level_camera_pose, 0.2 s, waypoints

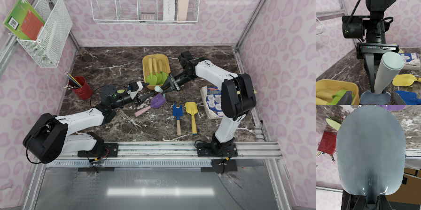R 18 717 452, -82 51 -25, 44 29 -85, 18. L -46 664 425, 91 3 42, 41 23 -89, 45. Camera 877, -1 89 46, 100 1 0
R505679363418551475544529415018 L488666356591503542541523411045

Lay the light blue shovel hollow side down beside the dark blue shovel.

R508680357431567473560533427000 L487675356584532544541514410046
